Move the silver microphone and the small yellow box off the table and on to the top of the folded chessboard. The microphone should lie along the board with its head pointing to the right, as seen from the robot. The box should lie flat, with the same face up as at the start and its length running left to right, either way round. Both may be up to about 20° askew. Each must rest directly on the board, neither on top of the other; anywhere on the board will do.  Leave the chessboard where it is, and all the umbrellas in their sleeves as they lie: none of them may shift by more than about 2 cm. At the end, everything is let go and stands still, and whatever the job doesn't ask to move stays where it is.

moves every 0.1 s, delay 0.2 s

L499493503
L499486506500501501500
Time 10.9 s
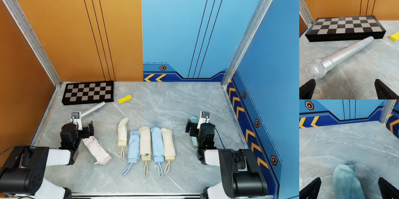C551 R568702376510538592599503488095 L410706375491540591600506507096

L497479514492505508495
L496471522484509515495
L494476525471515520492
L494493518459520524494
L494515507449524524492
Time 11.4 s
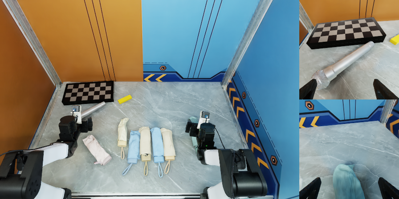C551 R568702376510538592599503488095 L410697382492544589599513503090

L496534498442527523495
L497544491439531519493
L496539488439533516495
L496534486445533512494
L496531484449532509500
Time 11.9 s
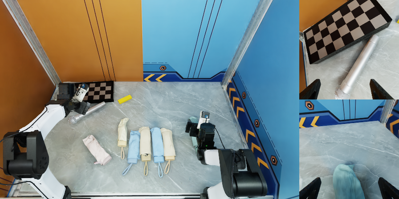C551 R568702376510538592599503488095 L407693398495580560588532464079

L498531477459526505500
L498529475467519502500
L499522470476512500500
L500511476484507499500
L500505481490504498500
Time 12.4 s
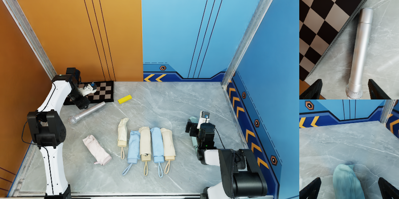C551 R568702376510538592599503488095 L405702402497598521568517429075

L500503487493502498500
L500503490495501498500
L500503492496501498500
L500503494496500498500
L500503496
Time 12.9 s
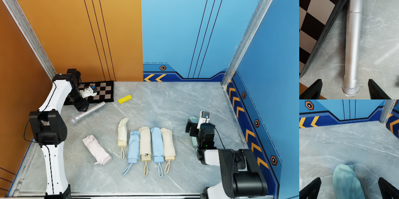C551 R568702376510538592599503488095 L405703399498599514565512425075

L500503498
L501503498
hold
hold
hold
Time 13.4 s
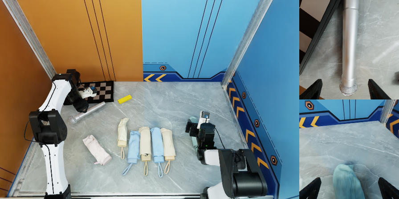C551 R568702376510538592599503488095 L405703397499599510565508424075

L500505499
L499510499498500500500
L499521497496500500500
L498528497495500500500
L497535497493500500491
L497537498493500500491
L498531499495500500494
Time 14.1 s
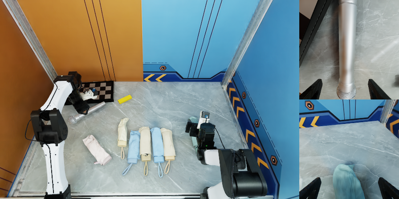C551 R568702376510538592599503488095 L405709396500600506565505424073

L498521501497501500500
L499510502
L499504502
L498501502
L498499502
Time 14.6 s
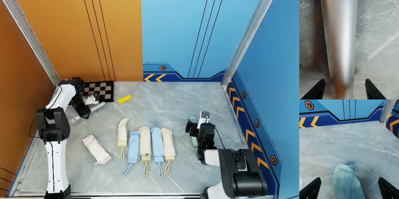C551 R568702376510538592599503488095 L405719395500600498564499423065

L499499502
L499499502
hold
hold
hold
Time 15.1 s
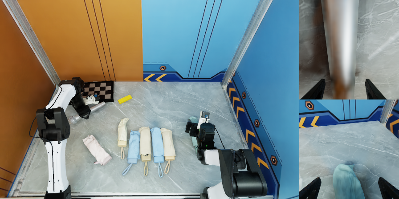C551 R568702376510538592599503488095 L405719395500600499564499423065

hold
hold
hold
L500500500500500500460
L500500500500499500460
L500500500500500500460
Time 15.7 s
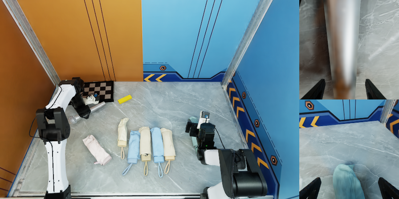C551 R568702376510538592599503488095 L405719396500600499564499423056

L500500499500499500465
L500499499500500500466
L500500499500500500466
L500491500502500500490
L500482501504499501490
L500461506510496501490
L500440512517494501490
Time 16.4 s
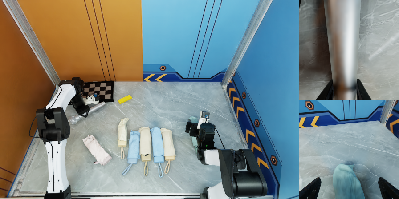C551 R568702376510538592599503488095 L405719395500600499564499423035

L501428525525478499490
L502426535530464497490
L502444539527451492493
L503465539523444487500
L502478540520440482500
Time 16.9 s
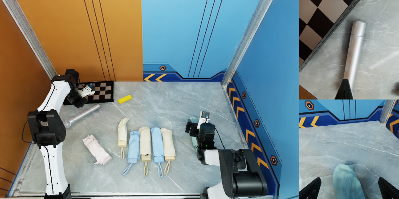C551 R568702376510538592599503488095 L405701401499598520579513439000

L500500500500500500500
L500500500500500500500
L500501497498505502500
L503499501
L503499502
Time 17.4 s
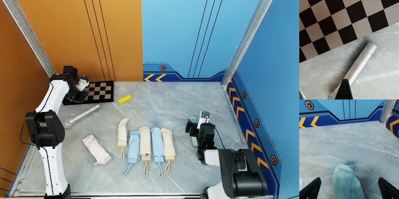C551 R568702376510538592599503488095 L404698406498596529595511470000

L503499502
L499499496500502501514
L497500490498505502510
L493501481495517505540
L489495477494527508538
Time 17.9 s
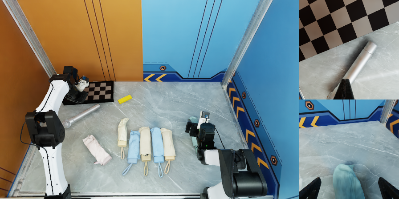C551 R568702376510538592599503488095 L404700404499596527595510470007

L487494474493536509540
L487494474493540509528
L490498477493534507516
L492500481494526505500
L495497488497517503500
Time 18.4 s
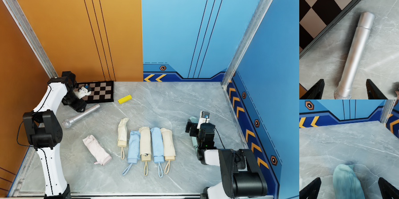C551 R568702376510538592599503488095 L401705396499599515579510440070

L496493494499510502500
L497490497501506502500
L498489499501503502500
L498489499
L498489499
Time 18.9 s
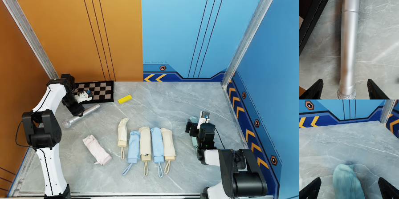C551 R568702376510538592599503488095 L400707392499599510568508427072

L498489500
L499489502
L499491502
L499494502
L500498501
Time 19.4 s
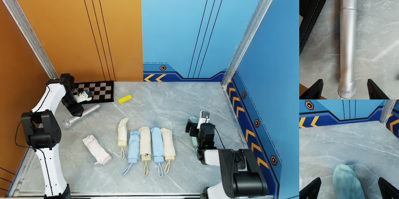C551 R568702376510538592599503488095 L399705392498599510566509426072

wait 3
L498509499498500499500
L497517498496500498500
L496532497493500498495
L497547496490500498495
L499553496488500497494
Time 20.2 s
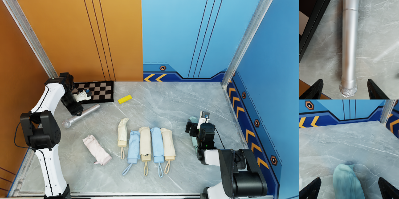C551 R568702376510538592599503488095 L398704392498599511566510426071

L501553496488501497500
L501538497492500498500
L501523499496500498500
L501515500
L501514499497500498500
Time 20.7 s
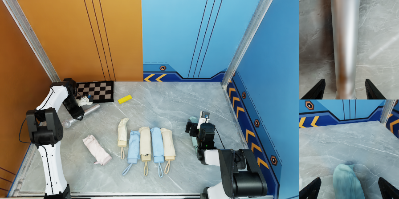C551 R568702376510538592599503488095 L398716391499600502566502425065

L501514498497500498500
L501514498497500498500
L501515497497500498500
L502513498497500499500
L502508498
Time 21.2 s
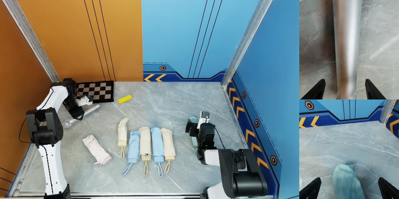C551 R568702376510538592599503488095 L398717391499600502566502425065

L502504498
hold
hold
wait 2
L501500499500500500460
L500500499500500500460
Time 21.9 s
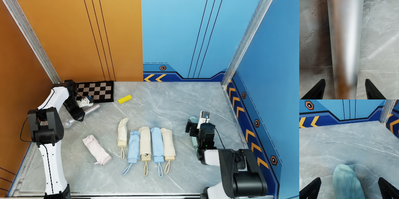C551 R568702376510538592599503488095 L398719391500600500567500425065

L500499500500500500460
L500499500500500500466
L500499500500500500466
L500499500500500500466
L500489500502500500490
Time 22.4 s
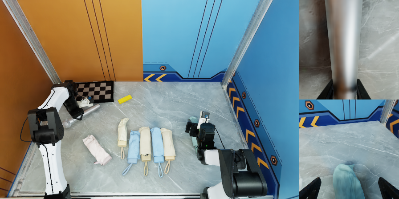C551 R568702376510538592599503488095 L398720390500600499567499425035

L500480500504500501490
L501459506511497501490
L502439513518495502490
L503428528525479501490
L504426541530465498490
L506442546529452493490
L507455549527445489490
L506464549525440484490
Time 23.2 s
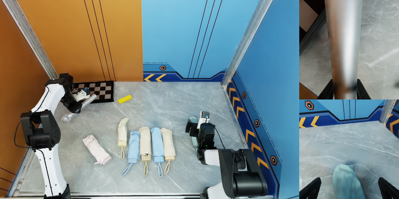C551 R568702376510538592599503488095 L399705395498599516580511441035

L504465550525438481490
L503471551525437478490
L502479550523437476490
L502486550521438473490
L503488550521438471490
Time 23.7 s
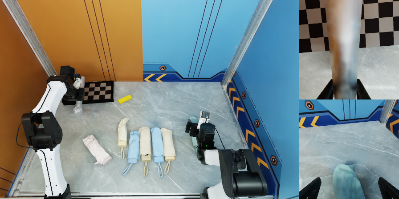C551 R568702376510538592599503488095 L402696408497593537600500508035

L502487550521439470490
L501485550522439469490
L501485552522440467490
L501487552522441466490
L501495553520444466490
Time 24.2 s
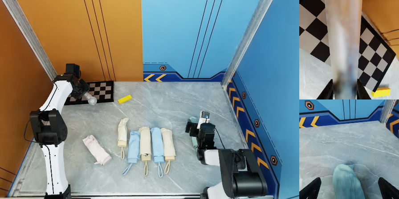C551 R568702376510538592599503488095 L405697421496588548570468564035

L502503553519446466490
L501515543513461476490
L499523530508474485490
L496519518504485493490
L494510514504491498490
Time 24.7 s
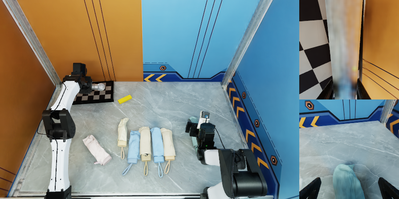C551 R568702376510538592599503488095 L408705438495581558499442582035

L494496513506494501490
L495498509504496502490
L495497508504497502490
L495498508504497502490
L496498508504497502490
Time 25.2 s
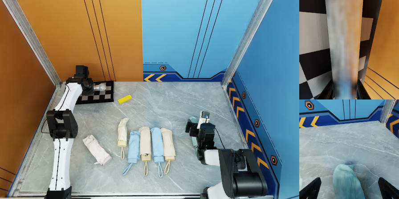C551 R568702376510538592599503488095 L408710440495582557490442581035

L496498508504497502490
L496498507503498502490
L497498505503499501490
L499497504
L500497502
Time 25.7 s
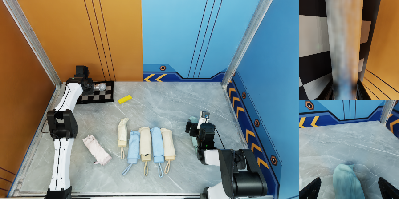C551 R568702376510538592599503488095 L407710441493581559488441580035

L500497500
L500497500
L500498499
L500497499
L500497499
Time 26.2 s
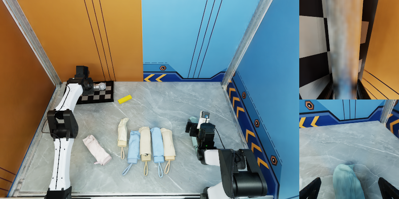C551 R568702376510538592599503488095 L407710442492579560488439579035

L500497498
L500498498
L500498498
L501498498
L501498498499500500514
L501498498499500500511
L500498498499500500510
L500500497
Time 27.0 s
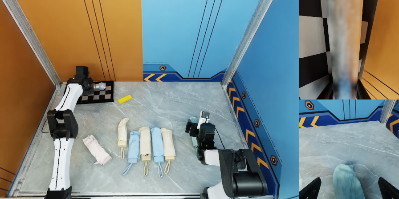C551 R568702376510538592599503488095 L407710442492579561488439578040

L500500497
L500500497
L501493494
L501487490498500500500
L505474482499501500519
